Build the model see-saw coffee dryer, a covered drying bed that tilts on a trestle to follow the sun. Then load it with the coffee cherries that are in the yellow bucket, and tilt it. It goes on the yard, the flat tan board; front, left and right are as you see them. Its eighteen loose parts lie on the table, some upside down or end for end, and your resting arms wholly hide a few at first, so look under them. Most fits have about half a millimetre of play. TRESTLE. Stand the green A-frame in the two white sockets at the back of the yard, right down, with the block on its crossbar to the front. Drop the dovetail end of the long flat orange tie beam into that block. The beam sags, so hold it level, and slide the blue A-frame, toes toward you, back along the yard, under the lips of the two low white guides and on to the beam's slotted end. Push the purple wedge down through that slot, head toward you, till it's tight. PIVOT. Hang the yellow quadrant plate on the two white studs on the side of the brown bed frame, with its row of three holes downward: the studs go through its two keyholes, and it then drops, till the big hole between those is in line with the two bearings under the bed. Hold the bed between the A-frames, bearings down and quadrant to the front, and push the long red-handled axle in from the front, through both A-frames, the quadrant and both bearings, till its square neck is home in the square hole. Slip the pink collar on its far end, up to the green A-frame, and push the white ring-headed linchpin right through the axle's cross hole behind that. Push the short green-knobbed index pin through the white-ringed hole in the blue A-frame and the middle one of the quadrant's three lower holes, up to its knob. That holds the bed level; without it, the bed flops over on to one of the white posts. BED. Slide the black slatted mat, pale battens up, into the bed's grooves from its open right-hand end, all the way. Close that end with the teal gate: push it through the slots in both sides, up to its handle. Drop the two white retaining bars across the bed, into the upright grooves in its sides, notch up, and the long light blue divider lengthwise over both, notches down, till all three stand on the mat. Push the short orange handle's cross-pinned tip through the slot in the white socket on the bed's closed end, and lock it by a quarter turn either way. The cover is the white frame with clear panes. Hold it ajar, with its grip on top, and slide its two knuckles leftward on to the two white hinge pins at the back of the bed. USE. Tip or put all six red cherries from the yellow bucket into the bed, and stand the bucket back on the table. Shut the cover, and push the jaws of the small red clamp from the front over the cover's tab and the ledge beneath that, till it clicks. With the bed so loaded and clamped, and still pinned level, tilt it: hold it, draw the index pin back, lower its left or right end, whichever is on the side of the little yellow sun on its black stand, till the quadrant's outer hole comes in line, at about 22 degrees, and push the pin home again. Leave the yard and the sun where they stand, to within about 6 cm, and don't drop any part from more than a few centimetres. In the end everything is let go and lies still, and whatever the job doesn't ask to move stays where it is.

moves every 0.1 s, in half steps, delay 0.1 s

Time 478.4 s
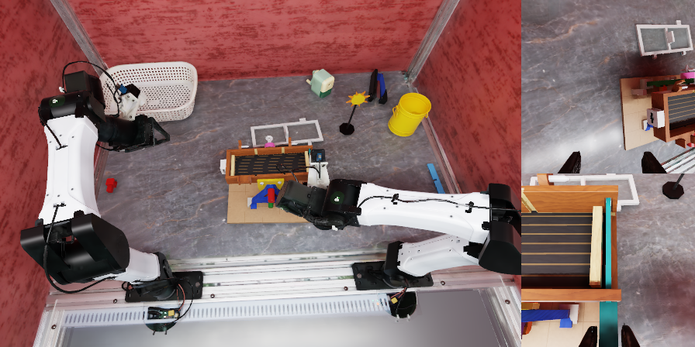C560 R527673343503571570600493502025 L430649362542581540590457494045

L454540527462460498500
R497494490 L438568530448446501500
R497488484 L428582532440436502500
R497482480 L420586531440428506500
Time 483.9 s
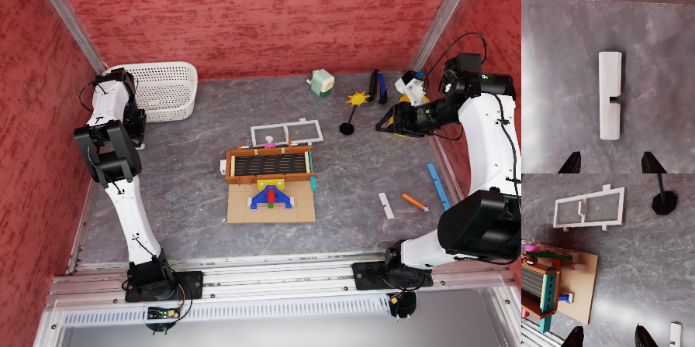C560 R569649371453581534588544518035 L390699397483598499490499600045

L496536498
L494534500
L492534500
L492532500
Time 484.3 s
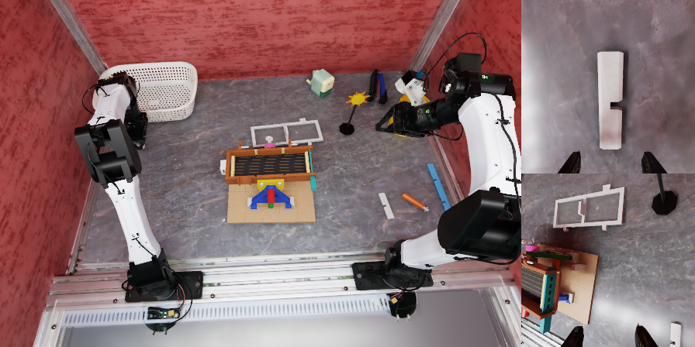C560 R569649371453581534588544517035 L390702397483598499491499600045

L492534500
L492530498
L492528496
L492530496
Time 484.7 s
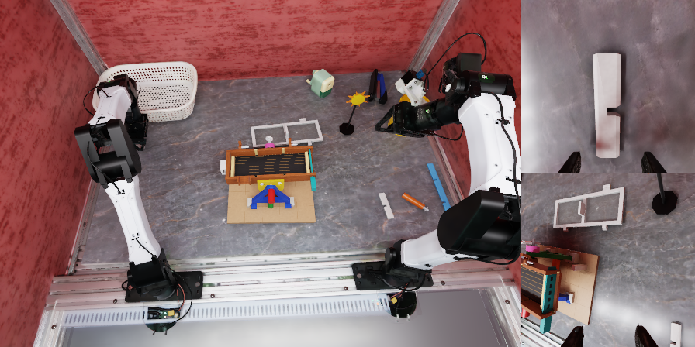C560 R569649371453581534588544517035 L389704398482598500491498600045

L494528494
L494526494
L494522494
L494520494
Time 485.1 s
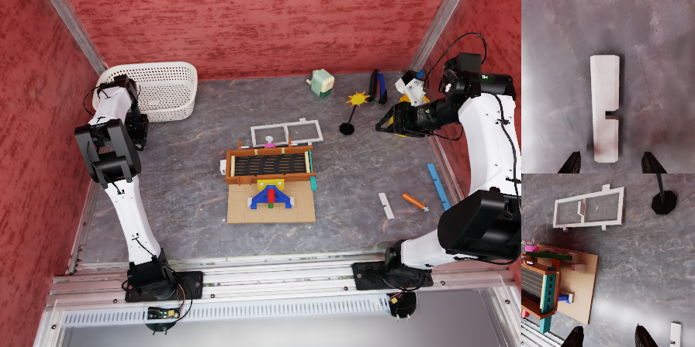C560 R569649371453582534588544517035 L389705398482598501491498600045

L496520494
L496520494
L496520494
L496520494
L496520494496498498460
L498520494496498498460
L498518494496498498476
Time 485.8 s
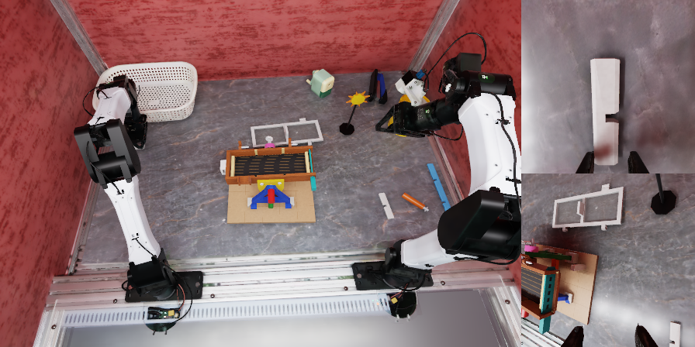C560 R570649371453582534588543517035 L388705398482598501490498600013

L500518494
L502516496
L502514498
L502512498
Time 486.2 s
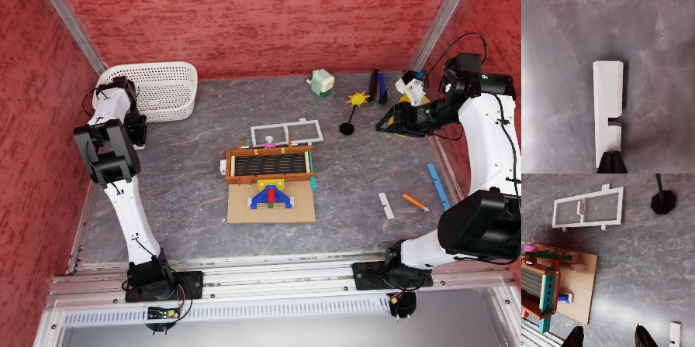C560 R570649371453582534588544517035 L388705398483599500490498599000

L502510498
L500510498
L502510498
L502510498
L502510498
L500510498
L500510498
L502510498
L502506500500500500540
L502502502500500500540
L502502496498500498535
L505502490496500498510
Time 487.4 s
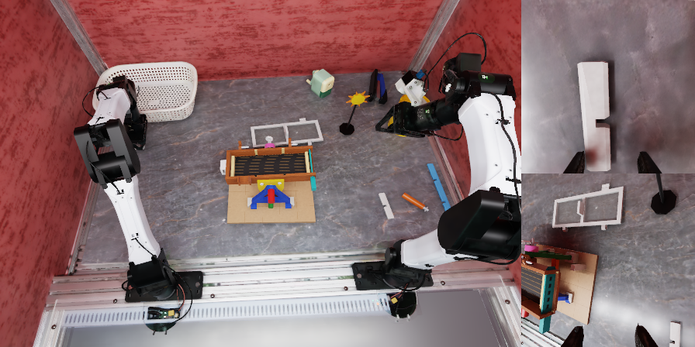C560 R570649370453582534588544517035 L388706399483598502490496599041

L506484492498500500505
L508472492
L511456491496500500500
L515440491
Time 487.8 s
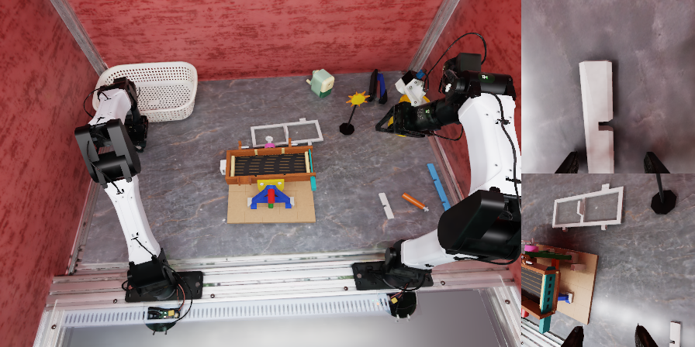C560 R570649370453582534588544517035 L388707398483599500490498599048

L515422491496502508500
L519416485493504516500
L517432481490502531500
L509446481491500546500
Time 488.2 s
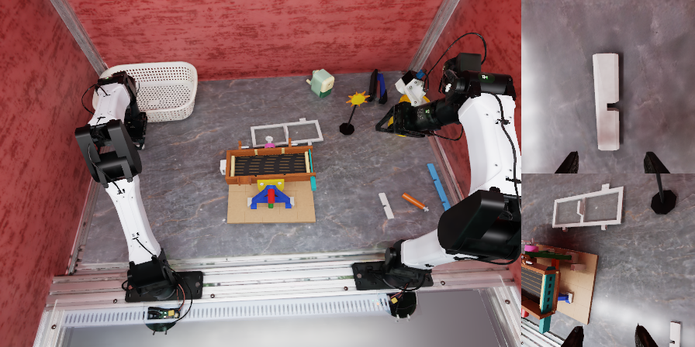C560 R570649370453582534588544517035 L390701397481598497491501600048

L501458490497498548500
L492462496503496544500
L485456511512496539500
L483450515514496531500
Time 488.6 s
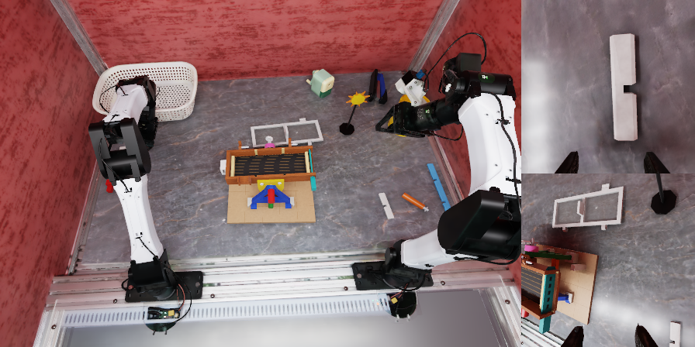C560 R570649370453582534588544517035 L394704394465593490492508599048

L485450517516496527500
L489456517515498525500
L495462516515498523500
L497458516513500519500
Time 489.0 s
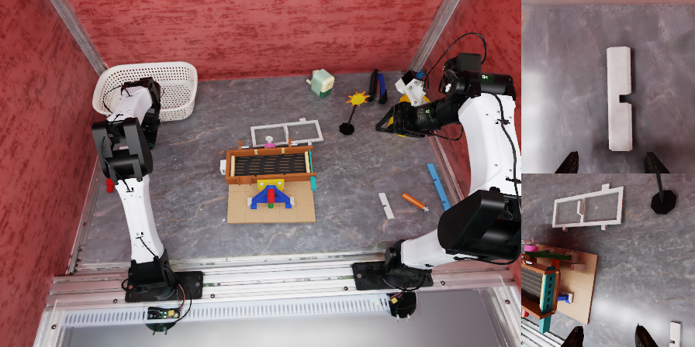C560 R570649370453582534588544517035 L392704395457590491490505599048

L495456512513500515500
L491454512511500513500
L492454508509500511500
L494452508509500511500
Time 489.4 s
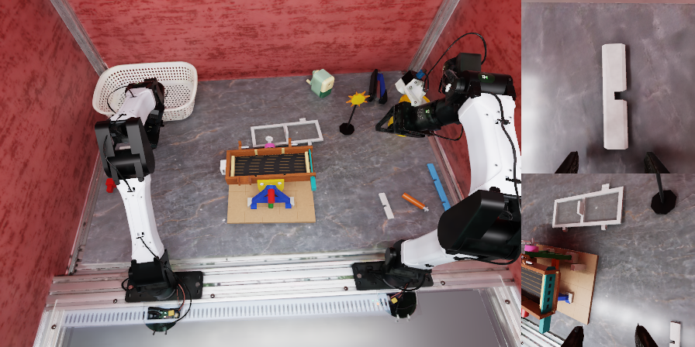C560 R570649370453582534588544517035 L392705396454589492490504599048

L494452508510500509500
L496454508510500509500
L498458508510500507500
L500472506506500504500
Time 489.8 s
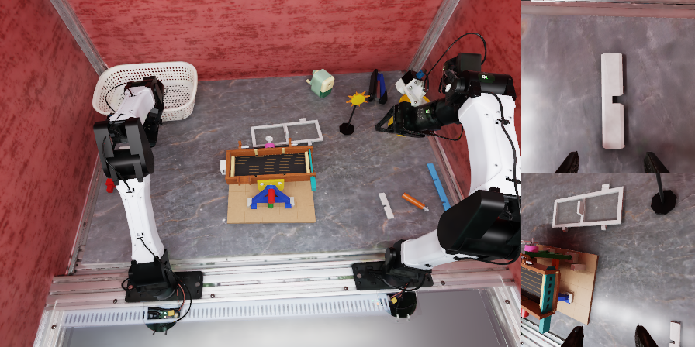C560 R570649370453582534588544517035 L391701397452587494490501599048

L502490502
L500504500
L500508498
L500508498
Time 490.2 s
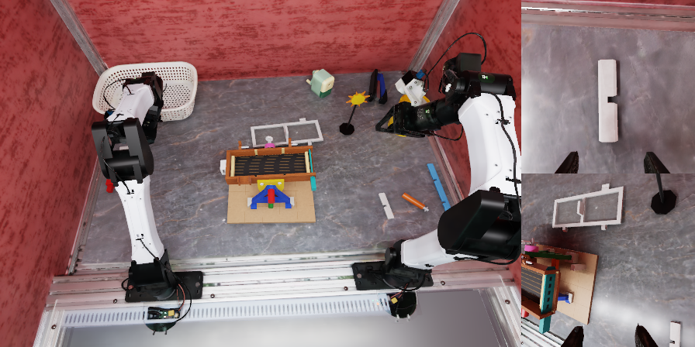C560 R570649370453582534588544517035 L391698397450587496490498599048

L500508498
L502508498
L500506498
L500508500
L500508500
L500508500
L500510498
L500510498
